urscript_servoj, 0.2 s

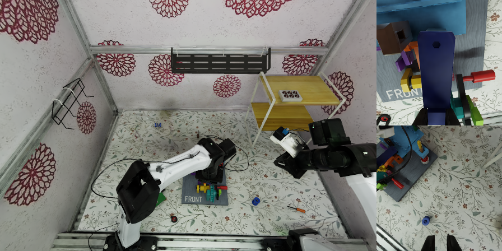R joints 6 65 81 -79 -17 -28, 227 -229 286, 41 32 -85, 62 -78 0, 16. L joints -53 111 93 -69 2 -44, 223 0 121, 1 -7 -100, -17 -98 6, 15. Camera -74 76 833, 65 2 -76, 2 -100 -1
servoj([0.1056, 1.1310, 1.4062, -1.3846, -0.3003, -0.4941]) # right
rq_move(212) # right
servoj([-0.9205, 1.9302, 1.6161, -1.2090, 0.0420, -0.7599]) # left
rq_move(212) # left

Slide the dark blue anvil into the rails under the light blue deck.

rq_move(214) # right
servoj([-0.9200, 1.9291, 1.6215, -1.2378, 0.0403, -0.7589]) # left
rq_move(255) # left
